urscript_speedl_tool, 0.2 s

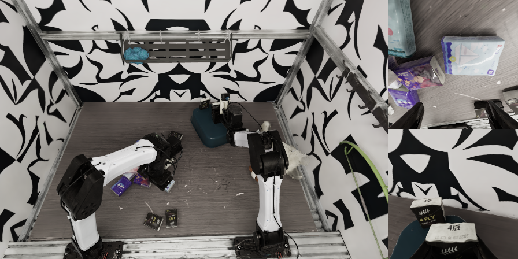R 131 758 726, -33 23 92, 94 6 32, 37. L -143 802 346, -18 98 -6, 83 12 -55, 76. Camera 879, 2 79 61, 100 -2 0

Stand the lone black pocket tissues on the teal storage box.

speedl(in_tool([-0.081, 0.027, 0.007, 0.05, 0.05, -0.04]), a=5) # right
rq_move(163) # right
speedl(in_tool([-0.072, 0.073, 0.011, 0.03, -0.02, 0.71]), a=5) # left
rq_move(40) # left
